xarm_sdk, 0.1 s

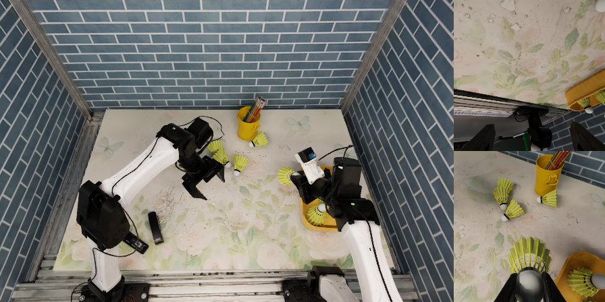R 288 -252 212, 70 39 -60, 50 -87 2, 25. L 279 6 171, -19 -44 -88, 66 -72 22, 75. Camera -107 -22 926, 57 -2 -82, -2 -100 1
right.set_servo_cartesian([287.6, -251.9, 212.4, 177.8, -53.0, 31.8])
right.set_gripper_position(229)
left.set_servo_cartesian([278.7, 6.5, 170.6, 166.1, 25.1, 36.4])
left.set_gripper_position(693)

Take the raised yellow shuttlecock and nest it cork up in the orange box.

right.set_servo_cartesian([302.8, -284.6, 207.2, 180.9, -43.5, 21.9])
right.set_gripper_position(162)
left.set_servo_cartesian([290.0, 44.3, 165.4, 164.6, 13.7, 34.4])
left.set_gripper_position(684)
